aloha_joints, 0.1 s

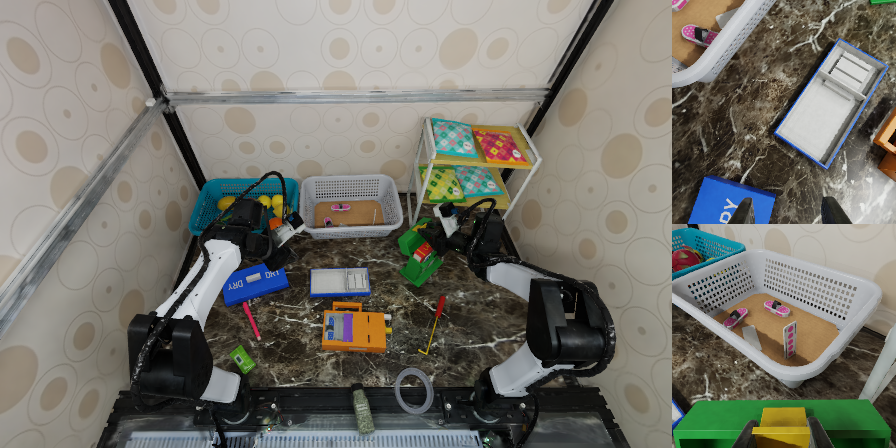R joints -1 93 49 20 -42 -17, 438 -205 175, 69 65 -31, 68 -73 0, 28. L joints -7 83 69 -47 28 40, 341 186 189, 37 -51 -78, -81 -59 1, 37. Camera -122 65 875, 64 0 -77, 0 -100 0
[-0.117, 1.446, 1.204, -0.821, 0.485, 0.706, 0.39, -0.018, 1.625, 0.861, 0.345, -0.732, -0.303, 0.30]

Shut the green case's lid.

[-0.117, 1.446, 1.204, -0.821, 0.485, 0.706, 0.40, -0.063, 1.575, 0.838, 0.334, -0.809, -0.318, 0.00]
